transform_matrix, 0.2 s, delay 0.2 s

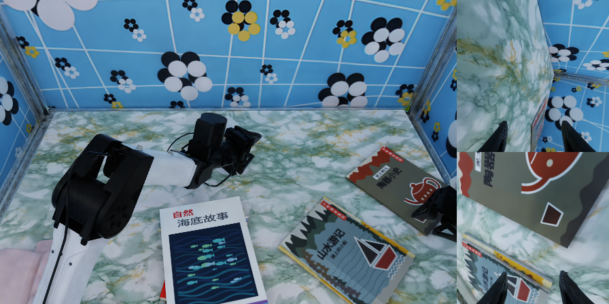R 298 -422 65, 32 31 -89, -47 -77 -44, 54. L 523 -61 70, 61 -68 -40, 28 -29 91, 58. Camera -101 12 716, 68 -1 -73, -1 -100 0
right matrix: 0.823 -0.466 0.324 0.298 -0.558 -0.768 0.313 -0.422 0.103 -0.439 -0.893 0.065; gripper: 0.054
left matrix: 0.741 0.284 0.608 0.523 0.671 -0.287 -0.684 -0.061 -0.019 0.915 -0.403 0.070; gripper: 0.058

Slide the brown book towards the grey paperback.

right matrix: 0.843 -0.475 0.253 0.345 -0.506 -0.860 0.069 -0.475 0.185 -0.186 -0.965 0.058; gripper: 0.060
left matrix: 0.741 0.285 0.608 0.523 0.671 -0.288 -0.683 -0.061 -0.020 0.914 -0.405 0.069; gripper: 0.060
